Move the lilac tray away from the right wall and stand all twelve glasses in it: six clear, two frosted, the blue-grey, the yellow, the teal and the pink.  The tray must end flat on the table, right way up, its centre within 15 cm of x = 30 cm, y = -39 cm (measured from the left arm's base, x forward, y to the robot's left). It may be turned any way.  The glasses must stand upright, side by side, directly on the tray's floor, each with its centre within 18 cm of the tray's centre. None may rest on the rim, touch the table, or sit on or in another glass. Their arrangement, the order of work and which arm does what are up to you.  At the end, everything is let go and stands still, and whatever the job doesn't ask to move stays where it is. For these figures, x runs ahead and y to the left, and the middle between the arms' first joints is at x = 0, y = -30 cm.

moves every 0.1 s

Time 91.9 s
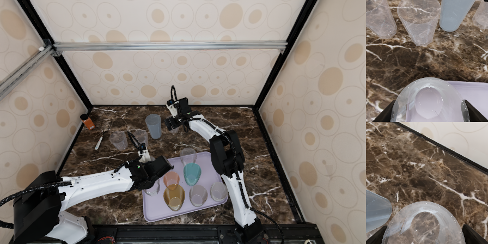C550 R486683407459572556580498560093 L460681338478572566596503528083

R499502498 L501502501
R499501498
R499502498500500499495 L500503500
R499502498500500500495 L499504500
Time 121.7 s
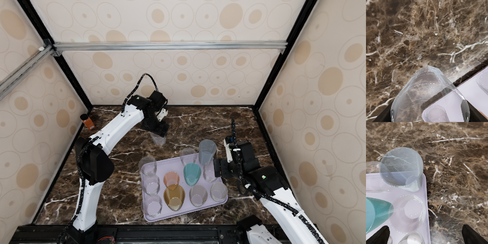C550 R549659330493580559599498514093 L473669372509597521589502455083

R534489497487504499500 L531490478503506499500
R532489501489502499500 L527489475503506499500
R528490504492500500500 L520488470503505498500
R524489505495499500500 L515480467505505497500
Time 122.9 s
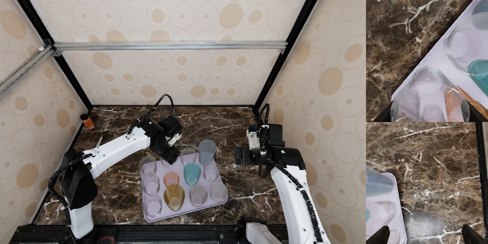C550 R570656335502587549600497501093 L485674342510598517580502440083

R498494497 L503494494504500497500
R498494497 L504493498505499496500
R498494497 L504492500505499496500
R499496498 L502491500505499497500
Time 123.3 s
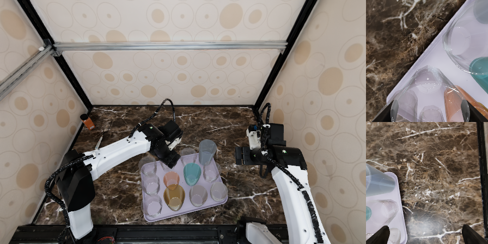C550 R570655335500587549600498503093 L485678340510598517579502439083

R499498498 L502490501504499497500
L502489501504499497500
L501490500504499497500
L500490500503499498500
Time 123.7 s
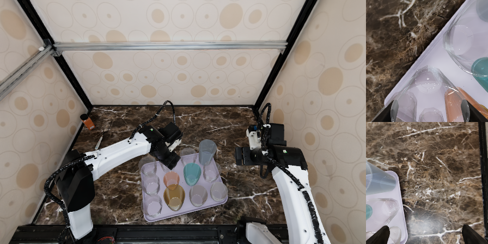C550 R570655335500587549600498504093 L485680340510598517579502439083

L501488500503499498500
L502485502504499497500
L502485502504499497500
L502485501504499497500
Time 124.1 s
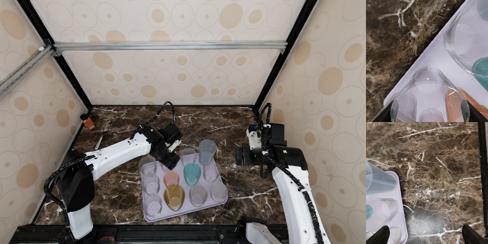C550 R570655334500587549600498504093 L485680340510598517579502439083

L502485501503499498500
L501484501503499498500
L501485501503499498500
L501488501
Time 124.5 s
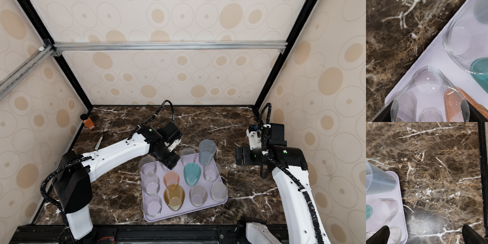C550 R570655334500587549600498504093 L485678340512597519580502440083

L501492501
L501497501
hold
hold
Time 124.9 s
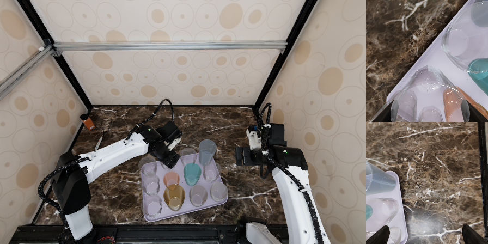C550 R570655334500587549600498504093 L485676340512597520580502440083

hold
hold
L505506504504500496500
L509511508508500493500
L504519503505500495500
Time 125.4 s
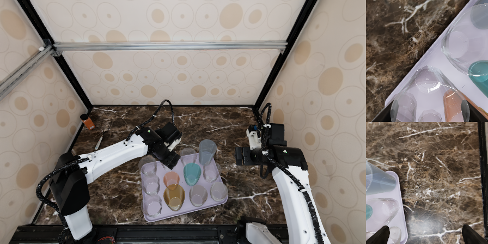C550 R570654334500587549600498504093 L486678340514596522580502440083

L499522498501500499500
L499514499
L500508500
L500506500
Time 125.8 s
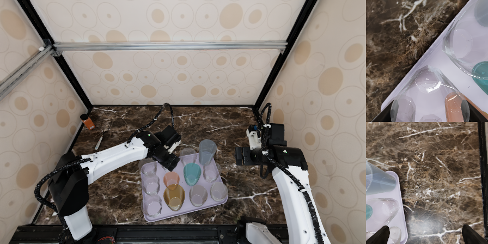C550 R570654334500587549600498504093 L485681340514596523580502440083

L500506499
L499506499
L499506499
L499507499
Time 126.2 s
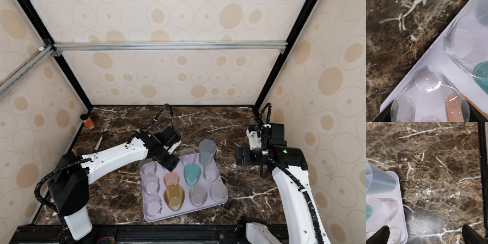C550 R570654334500587549600498504093 L485682340514596523580502440084

L500507499
L500505500500500500514
L500503500500500500510
L500503500500500500507
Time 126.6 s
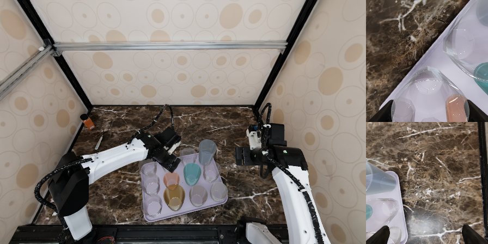C550 R570654334500587549600498504093 L485683340515596524580502440092

L499503499
L499503499
L499503498
L499502499
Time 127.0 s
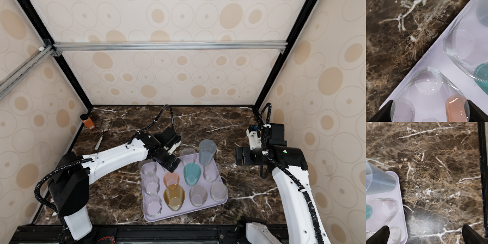C550 R570654335500587549600498504093 L485683340515596524580502440092

L499502499
L496496496498500502500
L493490493497500503500
L493479493498500502500
L496467496501500500500
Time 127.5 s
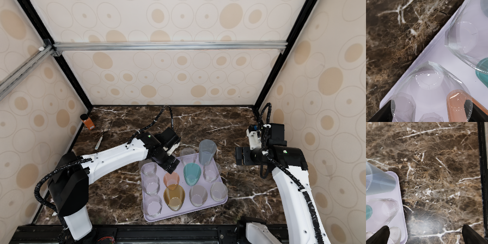C550 R570654335500587549600498504093 L484682339512597521580503440092

L497457496506500496500
L497453495509500493500
L492455490510499492500
L488462486510499493500
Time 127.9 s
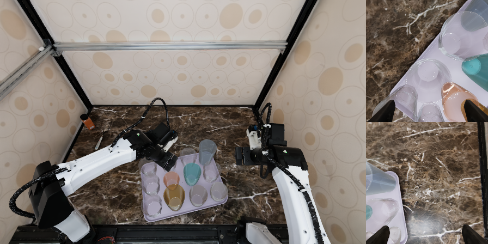C550 R570654335500587549600498504093 L483668336520593530580502440092

L485471483508499495500
L485474483507500496500
L487477485505500497500
L487480485503500498500
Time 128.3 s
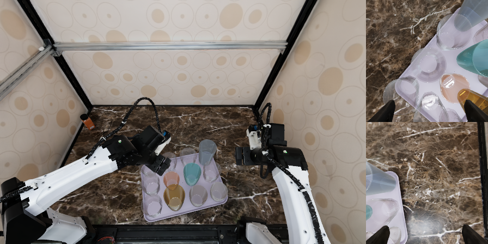C550 R570654335500587549600498504093 L478659331525590537580502440092

L489485487
L489489488
L492491491
L495490494500500500500
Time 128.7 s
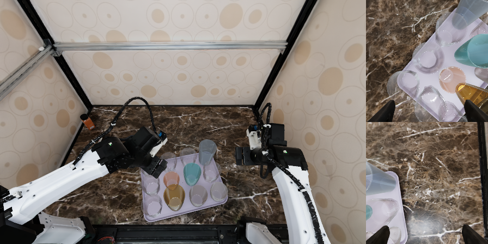C550 R570654335500587549600498504093 L476655327525589537580502440092

L498490497
L499490499
L500492500
L501493501
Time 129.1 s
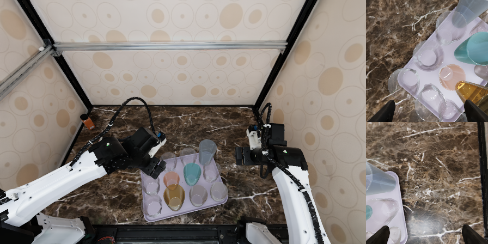C550 R570654335500587549600498504093 L475654326525589537580502440092

L501494501
L502494501
L502494501
L502494502
L501496501
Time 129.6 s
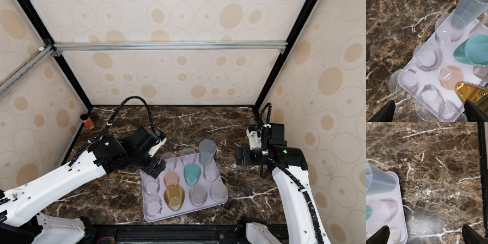C550 R570654335500587549600498504093 L475653326526589538580502440092

hold
hold
hold
hold
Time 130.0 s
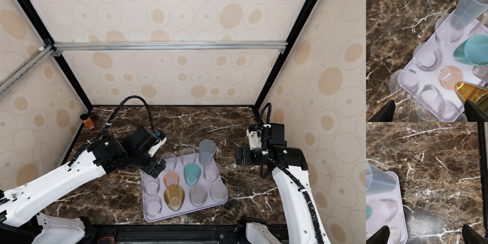C550 R570654335500587549600498504093 L475653326526589538580502440092

hold
hold
hold
hold
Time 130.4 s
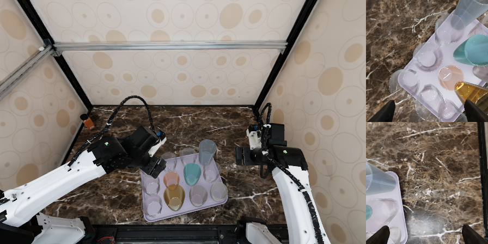C550 R570654335500587549600498504093 L475653326526589538580502440092

hold
hold
hold
hold
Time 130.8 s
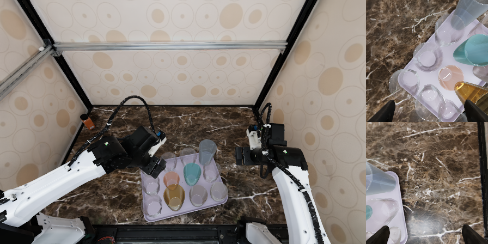C550 R570654335500587549600498504093 L475653326526589538580502440092

done
